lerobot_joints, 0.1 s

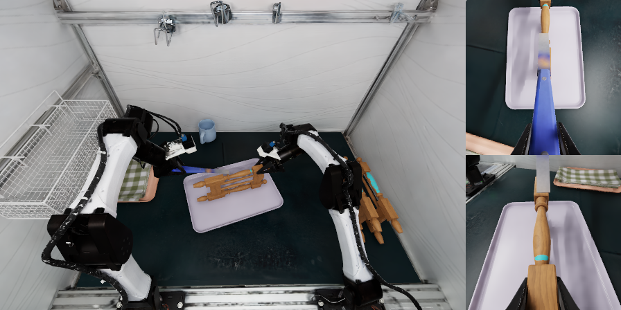R joints 13 145 134 -84 -62 -97, 427 -52 127, -25 85 -46, 96 28 0, 26. L joints 0 100 104 -83 32 71, 348 221 243, 16 -53 -83, -96 -29 -1, 26. Camera -58 59 795, 64 -1 -77, -2 -100 0
{"right_j1.pos": 12.6, "right_j2.pos": 145.1, "right_j3.pos": 133.7, "right_j4.pos": -84.3, "right_j5.pos": -62.5, "right_j6.pos": -96.6, "right_grip.pos": 28, "left_j1.pos": 0.0, "left_j2.pos": 100.3, "left_j3.pos": 103.9, "left_j4.pos": -82.9, "left_j5.pos": 31.7, "left_j6.pos": 70.9, "left_grip.pos": 28}

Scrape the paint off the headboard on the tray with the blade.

{"right_j1.pos": 12.6, "right_j2.pos": 145.1, "right_j3.pos": 133.7, "right_j4.pos": -84.3, "right_j5.pos": -62.5, "right_j6.pos": -96.6, "right_grip.pos": 20, "left_j1.pos": -2.5, "left_j2.pos": 100.1, "left_j3.pos": 103.7, "left_j4.pos": -82.1, "left_j5.pos": 27.4, "left_j6.pos": 67.4, "left_grip.pos": 22}
